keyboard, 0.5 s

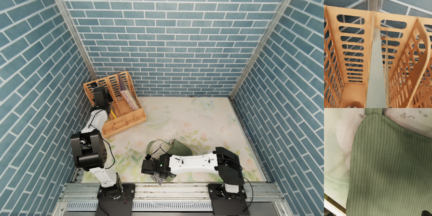R 10 811 214, -1 97 25, 62 -19 76, 84. L -388 621 624, -41 37 83, 86 -13 49, 14. Camera 882, 0 77 64, 100 -1 0

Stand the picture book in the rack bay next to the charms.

R> d1 L> d5 r17 s6 i9 q1 j4 x14
